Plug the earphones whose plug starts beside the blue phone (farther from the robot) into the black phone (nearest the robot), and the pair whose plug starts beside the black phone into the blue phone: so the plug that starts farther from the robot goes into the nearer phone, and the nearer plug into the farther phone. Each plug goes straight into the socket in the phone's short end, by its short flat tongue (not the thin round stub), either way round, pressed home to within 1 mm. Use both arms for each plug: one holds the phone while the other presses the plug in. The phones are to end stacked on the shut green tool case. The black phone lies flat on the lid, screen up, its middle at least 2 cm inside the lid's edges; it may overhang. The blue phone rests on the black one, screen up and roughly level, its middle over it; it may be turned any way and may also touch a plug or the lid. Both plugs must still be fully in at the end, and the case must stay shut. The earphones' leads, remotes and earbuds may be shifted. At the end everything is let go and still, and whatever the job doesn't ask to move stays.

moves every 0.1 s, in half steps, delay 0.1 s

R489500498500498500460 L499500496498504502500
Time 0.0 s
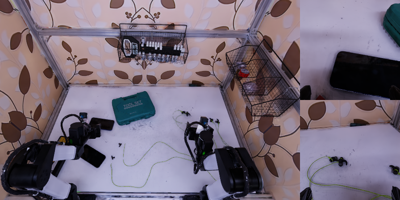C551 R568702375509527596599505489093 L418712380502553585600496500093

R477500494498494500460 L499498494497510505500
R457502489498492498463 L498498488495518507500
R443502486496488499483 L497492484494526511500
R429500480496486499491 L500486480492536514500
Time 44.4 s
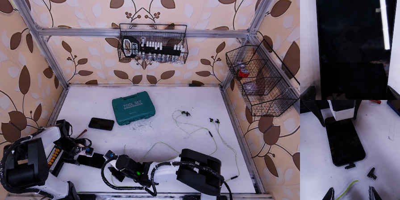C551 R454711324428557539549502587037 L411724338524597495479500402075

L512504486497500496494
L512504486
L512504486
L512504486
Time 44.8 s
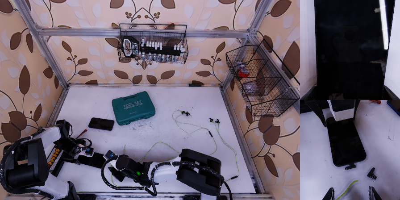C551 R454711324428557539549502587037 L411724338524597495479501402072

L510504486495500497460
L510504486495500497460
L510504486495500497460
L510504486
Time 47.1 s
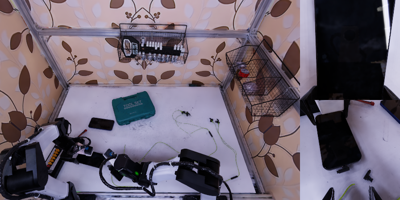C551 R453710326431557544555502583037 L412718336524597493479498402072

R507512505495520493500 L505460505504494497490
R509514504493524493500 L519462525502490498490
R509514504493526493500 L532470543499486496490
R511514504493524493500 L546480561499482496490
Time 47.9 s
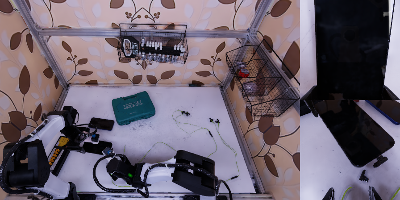C551 R453711328441560555569503572037 L420709349524597496487499401072

R511512502495520493500 L552494586501474496490
R514512501497516492500 L536498565501480496490
R514514501497516492500 L536500565501480496490
R514514501497516492500 L539498570502480498490
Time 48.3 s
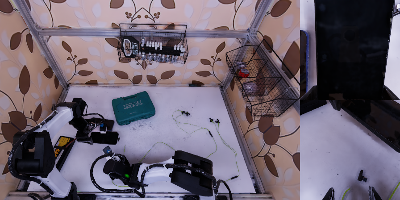C551 R453711329446561558575503567037 L427707359524597498496499400072

R513514502495518493500 L550496584502478498490
R512512500497514494500 L540500566502484498490
R512512500497514494500 L536502563500482498490
R514512499497516492500 L536502565500480498490
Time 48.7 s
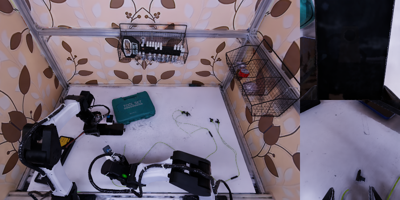C551 R453711329450562560578503562037 L434705369524597501504500400072

R513512502497518492500 L544498584502478498490
R512510500497514494500 L536502565502484498490
R514512501497514494500 L536504563502484500490
R516514501497514492500 L536504565500482500490
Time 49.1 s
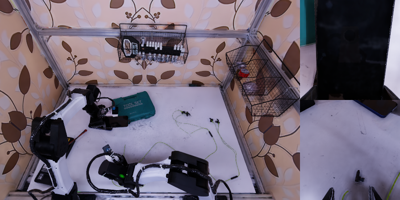C551 R453712330454563563582503557037 L440703379525597503513500401072

R513512502497516492500 L544500584502480500490
R514510499499514492500 L533504567502484502490
R514510497499514492500 L532506563500484502490
R516512499499514492500 L530506566498482502490
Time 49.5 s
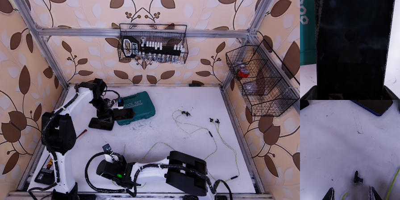C551 R453712331458564564585503553037 L446702388525597505519500402072

R514512499499514492500 L534506575501482504490
R516512501499516492500 L536510575503482504490
R516512501499516492500 L532512563499482504490
R516512499499514492500 L524514555499484504490
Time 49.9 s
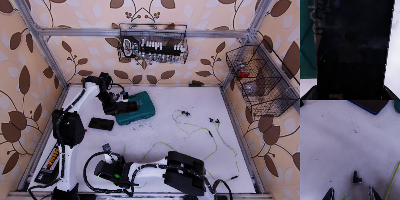C551 R452712331462565566587502548037 L453700398525597507526500404072

R516512499499514492500 L514530542497488505490
R516512499499514492500 L505542526495490505490
R516510499499512492500 L499544518495494507490
R518510499499512492500 L499544518497496507490
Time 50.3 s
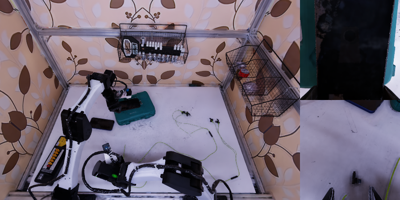C551 R452713332466566567590502544037 L456701403524597506532498405072

R518510499499510492500 L500538520
R516510499501510492500 L500536520
R516510497501508492500 L500534520
R516510499501510492500 L500532522507500503490
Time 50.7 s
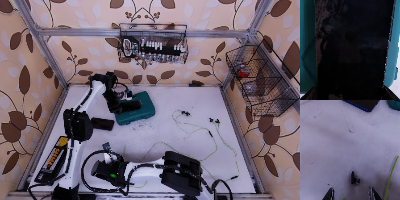C551 R453713332468567567591502541037 L456705402522598502533495406072

R514508499499510494500 L501526526508500501490
R508506501499510496500 L501526526508500501490
R506504501500508498500 L502528524508500501490
L500526524508500501490
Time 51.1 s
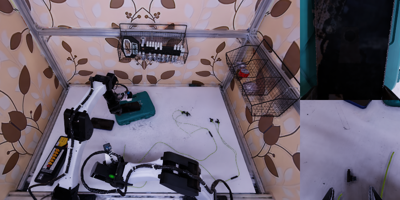C551 R454714332474568569593500536037 L456707402522598502533494406072

L500522524508500501490
L500514524508500501490
L500514522508500501490
L500514522508500501490
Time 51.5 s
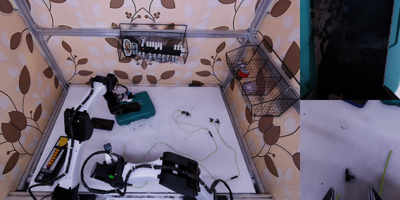C551 R455714332475568569594499535037 L456708402522598502533494406072

L500514522508500501490
L500514520507500503490
L499512514
L500512510
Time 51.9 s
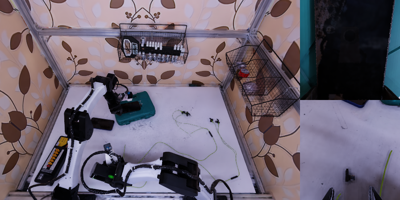C551 R455714332475568569594499535037 L456709404522597504533497406072

L499510506
L498510502
L498508498
L497508496
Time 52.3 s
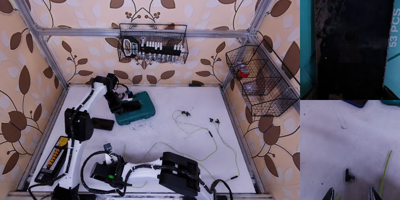C551 R455714332475568569594499535037 L456709405522597506533499405072

L497506496
L497506496
L497506494
L497504494
L497504494
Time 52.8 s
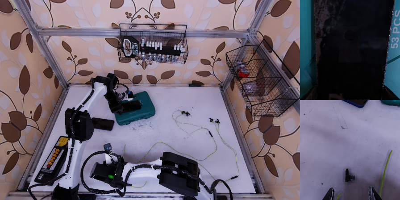C551 R455714332475568569594499535037 L456709406522597506533499405072

L497504494
L497504494
L497504494
L497504494
L497504494
L497502496
L497500496
L497500496
R496506509500498500492 L497498496
R491514520500498500492 L497496496
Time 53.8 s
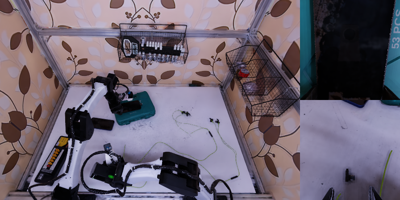C551 R455714332475568569594499535036 L456710406522597506533499405072

R487524529500498500495 L497496496
R484530533 L499496496
R487528529 L499496496498500500521
R487524519 L497496496498500500522
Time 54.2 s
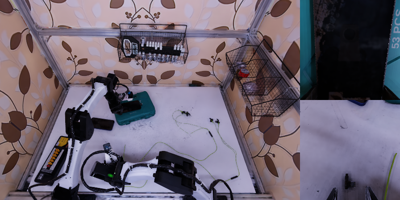C551 R454719336477568570594497535029 L456710405522597506533499405073

R487512508497496505500 L500496498500500498519
R489506504497496505500 L503498506
R492502501497496505500 L505484507
R492500503497496505500 L505470507505500495500
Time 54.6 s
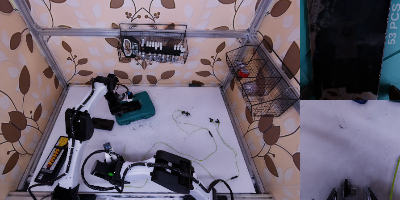C551 R453720336476568570594497535029 L456709404520598504533498405092

R494508503 L501448506507502495500
R496514503 L497430505511504494500
R498520502 L469438496509512494500
R502524500 L440452482507522495500
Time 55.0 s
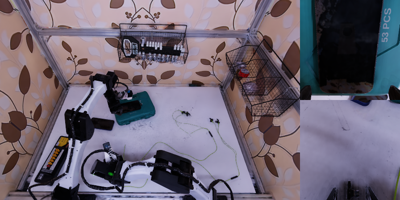C551 R452720337474567569593499536029 L455705404520598505532498405092

R504526501 L403466469507532493500
R506524501 L386462466512540490500
R508520501 L392464475520544486500
R510518500 L406472485524548486500
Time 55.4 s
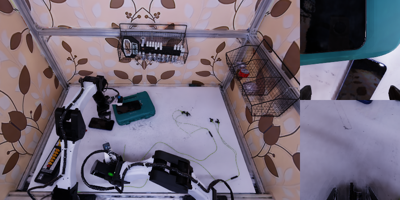C551 R451722337473567569593500536029 L438708396518598494522490403092

R510518500 L425488489524548486500
R510518498 L435496489522546486500
R510518500497500496483 L446494494522542486500
R510514500497500496483 L453486500522536488500
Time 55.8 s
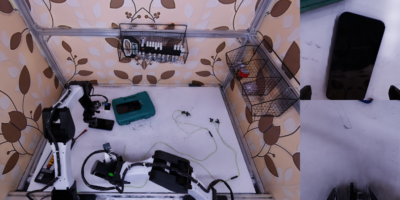C551 R451722337473567569593500536026 L423713390520597489503488401092

R508510499498500498491 L465476506523530490500
R508510499 L473472507523524490500
R508510499499500496494 L488466510521518490500
R508510499497500494494 L496462513519512492500
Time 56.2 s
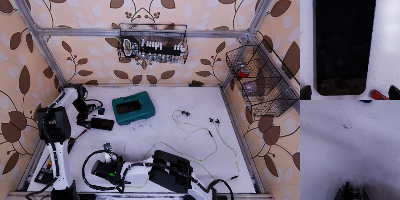C551 R451723337472566569593501536015 L416717388521597487490489401092

R510510498497500494495 L505458515519506492500
R510510498497500494504 L507458515519504492500
R508510499 L507458515519502492500
R508482497 L507458515517502493500
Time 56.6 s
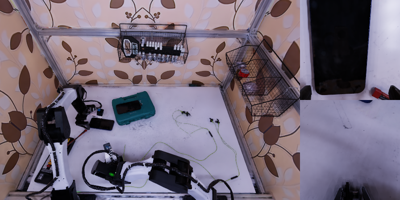C551 R451723337472566569593501536015 L415717387522597488487491401092

R508454497 L505462515515502493500
R508456497 L504476511509500494500
R504456499 L501490506
R496458501 L501498504
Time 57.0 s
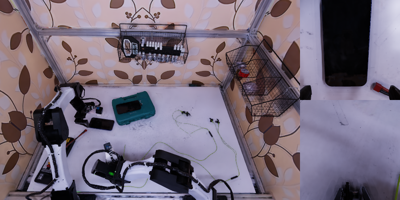C551 R453723337475569568593497537015 L416712389524597494486497401092

R490458502503500508500
R488458502503500508500
R488458500503500508500
R484458503504494509500
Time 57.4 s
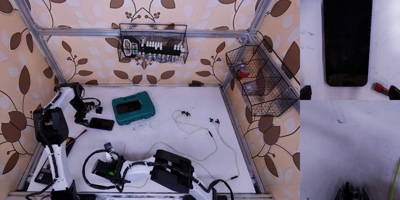C551 R454723336477570567593496537015 L416712389525597494486498401092

R480460504504488511500
R477464506504476513500
R481474506504466511500
R480484504504454509500
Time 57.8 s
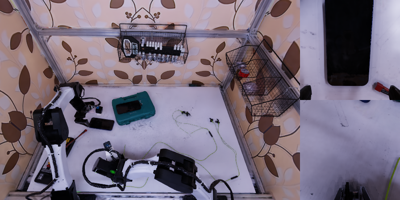C551 R455720336473571565590496543015 L416712389525597495486498401092

R472482503504444511500
R462476501505436515500
R457470500505432517500
R455468496505428517500
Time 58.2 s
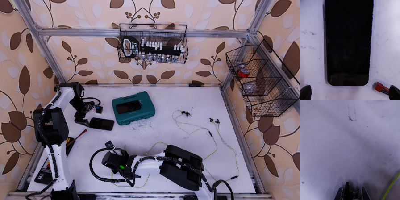C551 R456722337460574555578496563015 L416711389525597495486498401092

R454466494505426517500
R456468492505424517500
R459468489505422517500
R463470486507422517500
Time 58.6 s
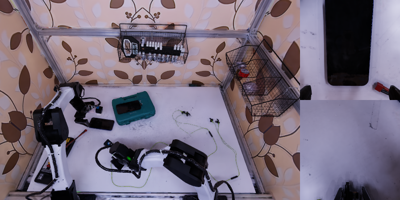C551 R455722339444574537555499584015 L416711389525597495486498401092

R467472484507422517500
R466472482505420517500
R465474484505420515500
R467480484504420513500
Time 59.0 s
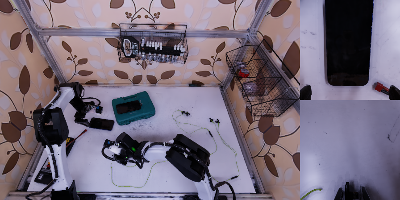C551 R454719339432572516524501597015 L416711389525597495486498401092

R474498478502420510500
R485514472499420504500
R488518470496420503500
R493516471496422503500
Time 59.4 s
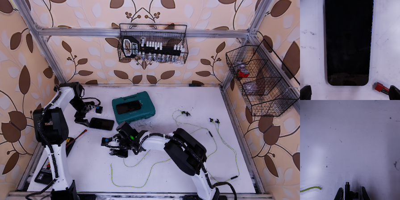C551 R450716340428569493490500599015 L416711389525597495486498401092

R496514468496422503500
R502518467494422501500
R506520464492424501500
R512524463490428500500
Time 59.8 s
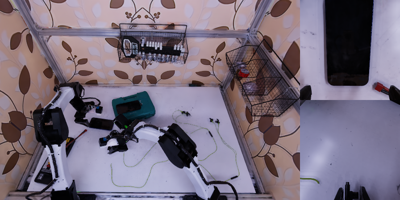C551 R448715341435569470456498590015 L416711389525597495486498401092

R517524460489434498500
R519522460487442496500
R521520462487448496500
R522520464485458495500
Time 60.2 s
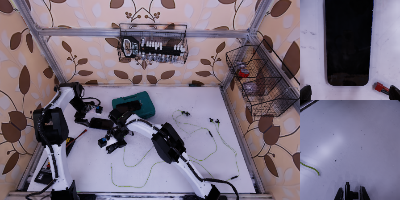C551 R447716341446570454432495573015 L416711389525597495486498401092

R520522466485466495500
R521522468483478495500
R517520470485486495500
R514526475485492495500
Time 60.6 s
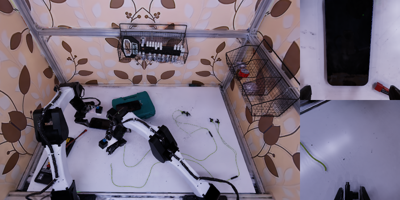C551 R449716339455570445421497561015 L416711389525597495486498401092

R505534483487496498500
R501544486487498498500
R499552486487500498500
R498548488488500500500
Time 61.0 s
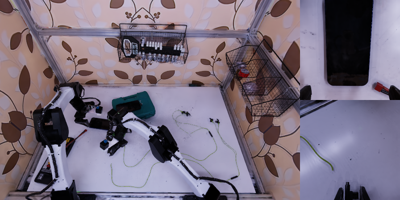C551 R450717338457570444420499560015 L416711389525597495486498401092

R496540489490500500500
R494532491490500502518
R496528489490500502518
R496528489490500500512
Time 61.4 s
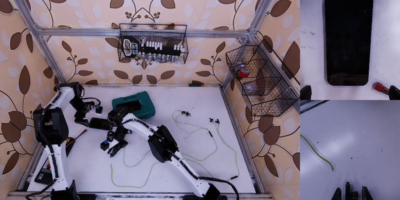C551 R450719338457570444420499560032 L416711389525597495486498401092

R496528489490500500500
R496522491492500499500
R497514492494500501500
R497504496
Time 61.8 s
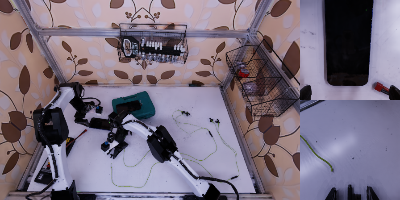C551 R450722337457569441420501560032 L416711389525597495486498401092

hold
R500464498
R500428498
R502430500
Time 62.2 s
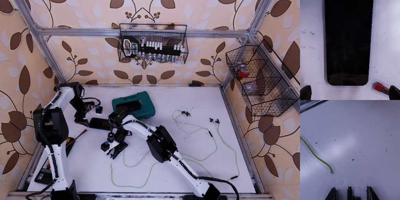C551 R449721337456567441420501560032 L416711389525597495486498401092

R506450497
R513484492495500493500
R511492492497500492500
R507492495
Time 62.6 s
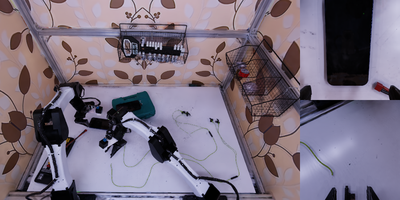C551 R449714338455567441420500560032 L416711389525597495486498401092

R506494497
R506494499
R502494502
R502496502
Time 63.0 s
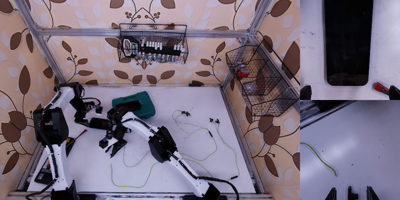C551 R449714337456567440420502560032 L416712389525597495486498401092

R500496502
hold
R502502502502508500505
R502502500500516502505
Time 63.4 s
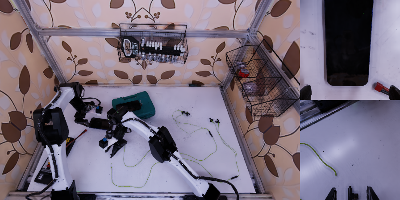C551 R449714337456567440420502560033 L416712389525597495486498401092

R502496500501530504500
R488470510509540515500
R477452518514556522500
R468450524515568526500
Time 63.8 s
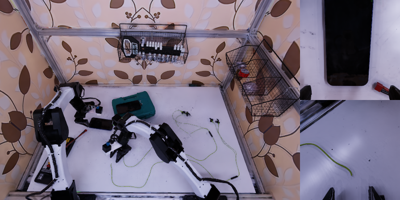C551 R455719332454567442429512570037 L416712389525597494486498401092

R465456529515578526500
R462462535514586524500
R459462534514590524500
R457456532515592526500
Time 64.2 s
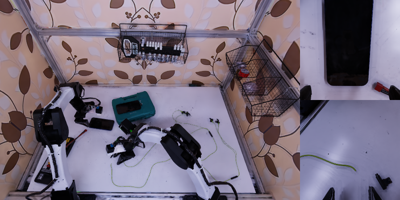C551 R458720330437568463458511590037 L416712389525597494486498401092

R460448536518594529500
R463442541520596531500
R469438544520596531500
R474434545520594533500
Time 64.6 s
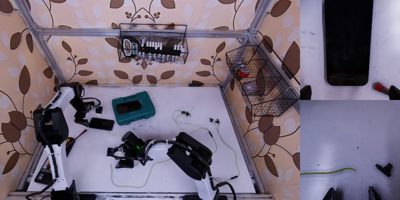C551 R458722328428570494497506600037 L416712389525597494486498401092

R480434544518588531500
R483434542518584531500
R489434541518574529500
R492436536516566530500
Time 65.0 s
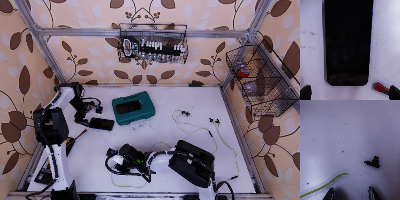C551 R457722328430568524533501594037 L416712389525597494486498401092

R496438535515554528500
R497440531513546526500
R495444527513534524500
R494446521511522525500
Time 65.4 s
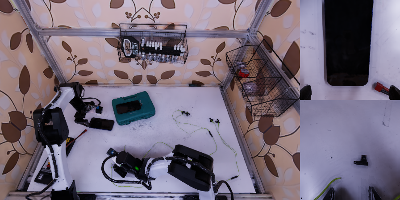C551 R457720330436565541553498585037 L416712389525597494486498401092

R491446520510516523500
R491448516510510523500
R488448514510508521500
R488450512510508521500
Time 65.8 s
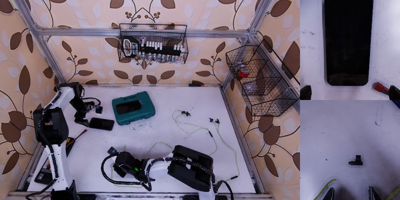C551 R458720331438564545557498582037 L416712389525597494486498401092

R488452512509506519500
R487462508507504517500
R491476504506502511500
R494490501503500506500
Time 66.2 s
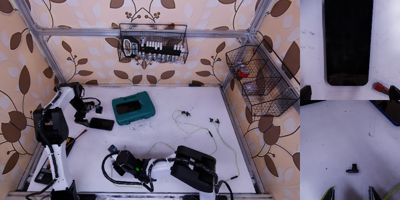C551 R457714333435558549560499580037 L416712389525597494486498401092

R498498498
hold
hold
R502504500
